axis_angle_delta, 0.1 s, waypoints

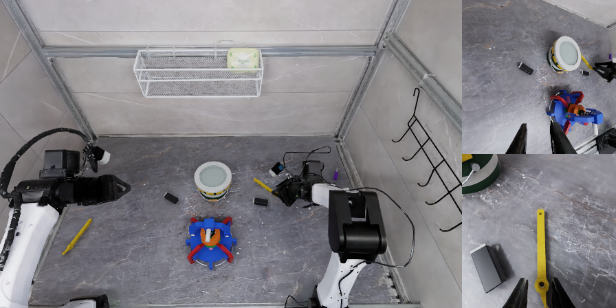R 421 -238 41, 49 50 -71, 71 -70 0, 26. L 297 251 250, 52 -43 -74, -9 -89 45, 23. Camera -120 -51 885, 65 -1 -76, -2 -100 0

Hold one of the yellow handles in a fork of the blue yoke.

right position: 0.5 0.4 -0.4; rotation: -0.06 0.58 -0.81 0.6; gripper: 2.7
left position: 0.1 0.1 -0.1; rotation: 0.87 -0.50 0.04 0.4; gripper: 2.2
